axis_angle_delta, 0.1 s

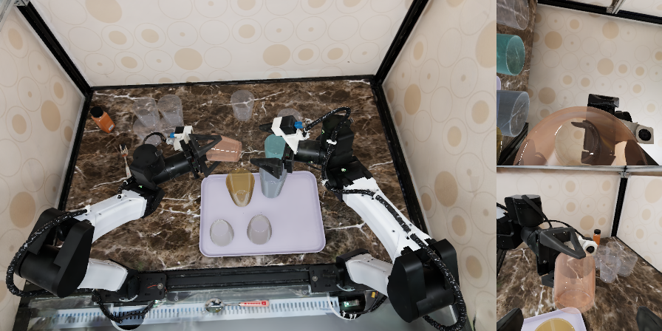R 287 -75 297, 29 95 -13, 96 -29 2, 93. L 313 33 244, 39 -92 0, 12 5 99, 72. Camera -101 -38 942, 46 -1 -89, -4 -100 -1

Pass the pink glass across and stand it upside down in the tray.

right position: 0.2 0.2 0.0; rotation: -0.20 0.85 -0.48 1.2; gripper: 9.3
left position: 0.3 -1.2 3.6; rotation: -0.82 -0.58 0.00 6.1; gripper: 3.1
